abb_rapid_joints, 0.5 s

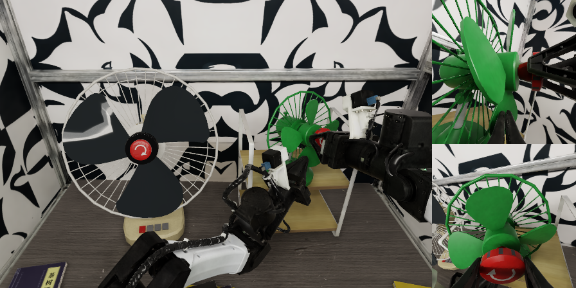R joints 3 86 76 -2 -18 6, 481 -232 357, 91 35 -22, 32 -93 -18, 49. L joints -45 149 117 60 -6 -14, 493 -200 290, 68 -59 43, -72 -65 24, 0. Camera -52 6 671, 85 0 -52, 0 -100 0
T_ROB_R: MoveAbsJ [3.0,86.1,75.5,-2.4,-18.3,6.3], vmax, fine, tool0;
T_ROB_R: g_MoveTo 49.1;
T_ROB_L: MoveAbsJ [-45.1,149.4,117.1,60.1,-6.1,-13.5], vmax, fine, tool0;
T_ROB_L: g_MoveTo 0.0;

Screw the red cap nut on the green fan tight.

T_ROB_R: MoveAbsJ [2.9,86.3,75.7,-2.6,-18.7,63.6], vmax, fine, tool0;
T_ROB_R: g_MoveTo 42.7;
T_ROB_L: MoveAbsJ [-44.6,149.7,117.1,59.6,-7.3,-13.6], vmax, fine, tool0;
